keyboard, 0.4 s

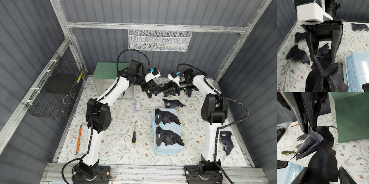R 179 687 569, -95 31 -2, 5 22 97, 46. L 112 637 559, 87 49 9, 10 0 -100, 7. Camera 877, 1 78 62, 100 -1 0

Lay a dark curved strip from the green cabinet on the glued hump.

R> x5 L> s1 x2
